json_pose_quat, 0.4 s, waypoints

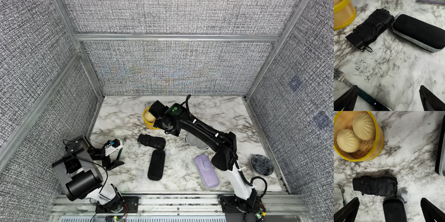R 342 62 167, 38 6 -92, -33 -92 -19, 91. L 218 315 89, 25 -71 -66, -93 -37 4, 91. Camera -121 68 877, 64 -1 -77, 0 -100 0
{"right": {"position": [0.342, 0.062, 0.167], "rotation": [0.065, -0.964, 0.183, -0.183], "gripper": 0.091}, "left": {"position": [0.218, 0.315, 0.089], "rotation": [0.247, 0.758, -0.505, 0.331], "gripper": 0.091}}

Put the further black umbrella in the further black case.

{"right": {"position": [0.342, 0.047, 0.172], "rotation": [0.043, -0.960, 0.209, -0.182], "gripper": 0.092}, "left": {"position": [0.219, 0.307, 0.105], "rotation": [0.257, 0.738, -0.512, 0.357], "gripper": 0.092}}
